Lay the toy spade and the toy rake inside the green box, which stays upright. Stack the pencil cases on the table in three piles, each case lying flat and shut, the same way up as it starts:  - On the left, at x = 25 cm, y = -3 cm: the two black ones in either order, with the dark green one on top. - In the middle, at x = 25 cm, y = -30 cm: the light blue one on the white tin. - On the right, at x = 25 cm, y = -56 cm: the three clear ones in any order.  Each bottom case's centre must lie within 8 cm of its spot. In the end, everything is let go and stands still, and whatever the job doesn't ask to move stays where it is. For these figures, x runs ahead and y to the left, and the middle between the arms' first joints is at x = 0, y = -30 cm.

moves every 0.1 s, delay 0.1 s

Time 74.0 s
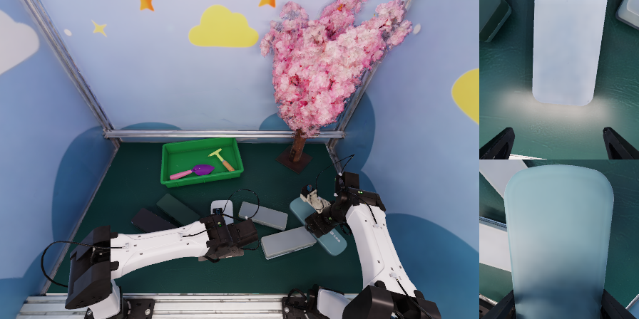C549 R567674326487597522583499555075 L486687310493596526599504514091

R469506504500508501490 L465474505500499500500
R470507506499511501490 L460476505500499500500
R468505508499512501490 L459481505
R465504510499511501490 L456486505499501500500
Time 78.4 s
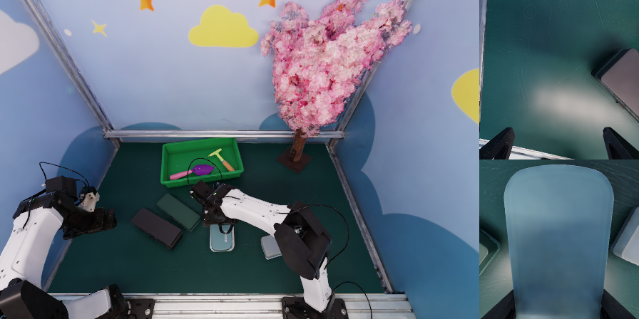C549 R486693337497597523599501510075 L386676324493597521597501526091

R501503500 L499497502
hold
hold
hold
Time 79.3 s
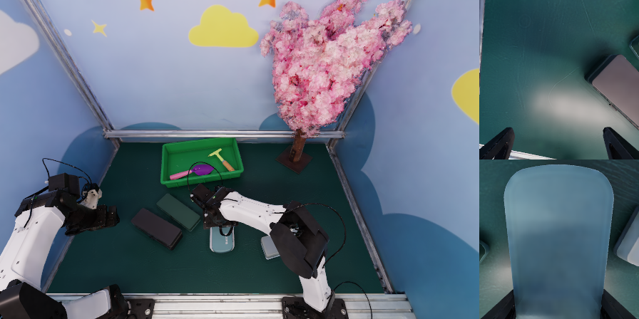C549 R486697336499597524600499510076 L390674327495597524597499524091

R500504500500500500514 L527501515500484501500
R501498498 L526502513498481501500
R502491498 L527503512497479502500
R502487498 L527503511497479503500
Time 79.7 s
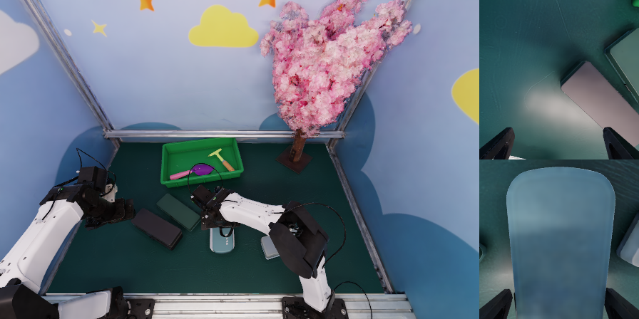C549 R486698337498597525600499509091 L401674332494597523595499531091

R502480498 L530504511497479503500
R501474499 L528504511497477503500
R501471499 L527504512498478503500
R503467502501495501500 L528506513498478504500
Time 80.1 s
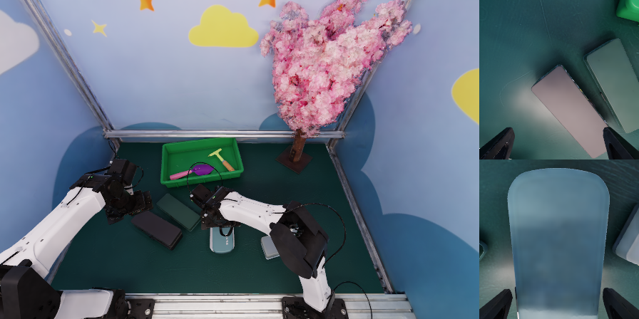C549 R487696336500597524600498509091 L414675338491598520590500543091

R505464504501491502500 L528507513498478504500
R506462506502489503500 L527508513499479505500
R511466506501485503500 L526511513499479504500
R517471505500483502500 L526513513500479505500
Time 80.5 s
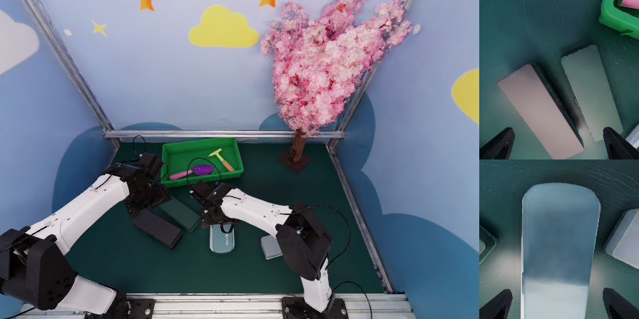C549 R487690337498597525599498516091 L426676344488598518583500556091

R520476503499482502500 L525515514500480505500
R522481502499479502500 L524520515501480504500
R523484503500476503500 L522524516502481503500
R518486503500479503500 L515521513503483503500
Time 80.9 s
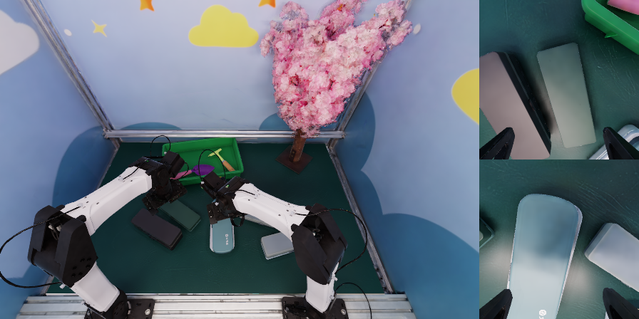C549 R494685339495597524595498530091 L437681350485598516574500568091

R519487505501476504500 L508523507502485504500
R521488506501474504500 L500525501500486505500
R528491505501471503500 L496521500499488505500
R530491506501470503500 L493519499499490505500
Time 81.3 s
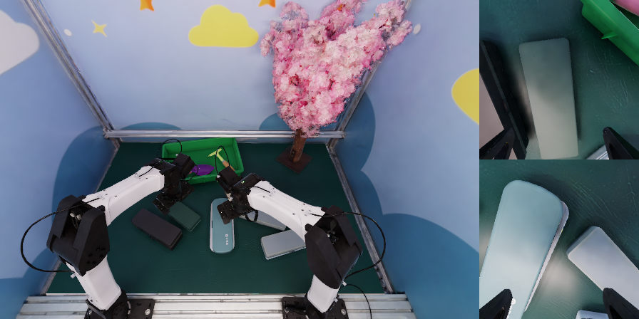C549 R503684341491597521588498548091 L441687354484597516565498576091

R530492503500468503500 L493513497499493505500
R529494501499467503500 L492509496499495505500
R529495500499466503500 L492509494498497506500
R526496499499467504500 L492509493498497506500
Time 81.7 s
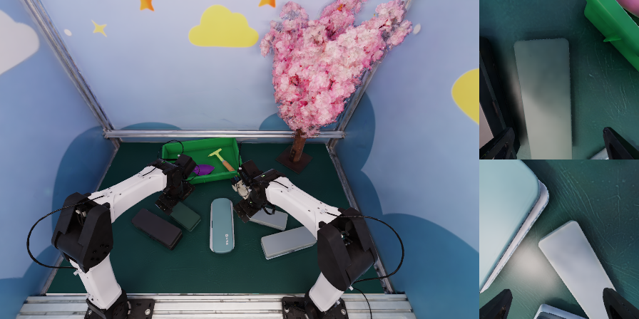C549 R515685344487598517573498568091 L442689355484597516561497579091

R517495496499474504500 L491509493498498506500
R511498495499476505500 L491509492497498506500
R508500495499478505500 L492508493497498506500
R507501496499480505500 L495506494498499504500
